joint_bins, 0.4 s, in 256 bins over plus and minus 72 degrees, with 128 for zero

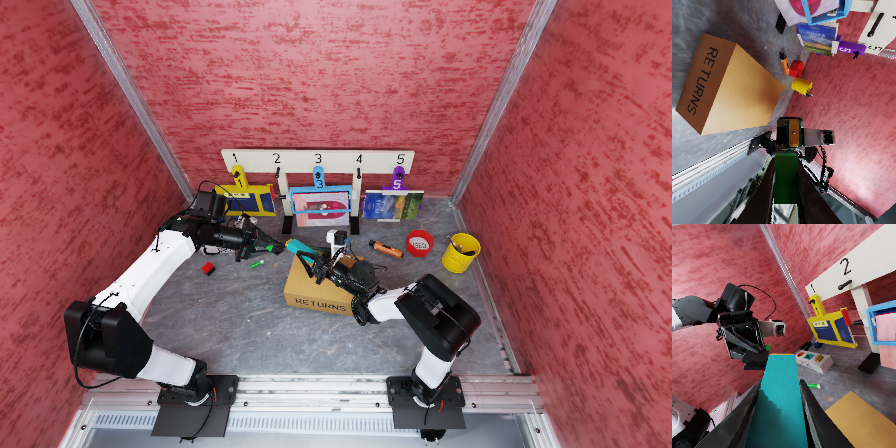R joints 41 98 33 76 -18 35, 304 25 232, 51 85 16, 78 -37 -50, 33. L joints -10 85 75 -48 55 -54, 308 109 256, 14 -86 -49, 37 -42 83, 20. Camera -125 -63 881, 63 0 -77, 1 -100 0

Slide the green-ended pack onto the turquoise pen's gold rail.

128 128 128 128 128 128 0 128 128 128 129 128 128 0
